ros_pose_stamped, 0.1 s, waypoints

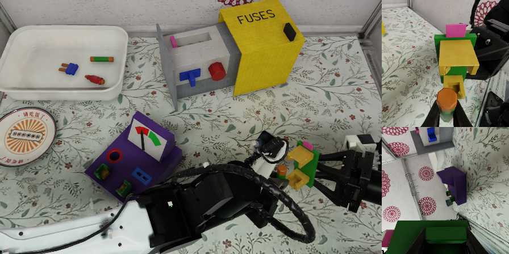R 215 -230 181, 44 85 -29, -32 -15 -93, 40. L 189 -157 190, 40 -81 -43, -77 -55 33, 15. Camera 15 5 708, 49 -1 -87, -1 -100 0
right_pose: {position: {x: 0.2150, y: -0.2299, z: 0.1811}, orientation: {x: -0.754, y: 0.272, z: -0.074, w: 0.593}}
right_gripper: {position: 0.0399}
left_pose: {position: {x: 0.1887, y: -0.1566, z: 0.1904}, orientation: {x: 0.788, y: -0.305, z: 0.393, w: 0.362}}
left_gripper: {position: 0.0154}

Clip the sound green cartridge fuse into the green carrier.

right_pose: {position: {x: 0.2154, y: -0.2304, z: 0.1811}, orientation: {x: -0.754, y: 0.273, z: -0.074, w: 0.593}}
right_gripper: {position: 0.0000}
left_pose: {position: {x: 0.1878, y: -0.1616, z: 0.2075}, orientation: {x: 0.776, y: -0.296, z: 0.411, w: 0.377}}
left_gripper: {position: 0.0000}
